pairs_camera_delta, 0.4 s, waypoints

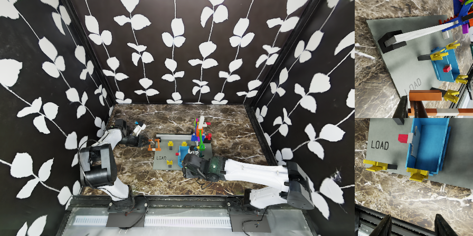R 58 272 751, -34 30 89, 94 8 34, 51. L -176 151 861, 72 25 64, 68 -15 -72, 8. Camera 883, 1 -63 -77

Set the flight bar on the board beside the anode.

R: position x=+0 y=+0 z=+1 rotation rx=+0.1 ry=+0.2 rz=-0.2 grip=+1 | L: position x=+41 y=-35 z=-16 rotation rx=+20.5 ry=+14.5 rz=+9.4 grip=-8
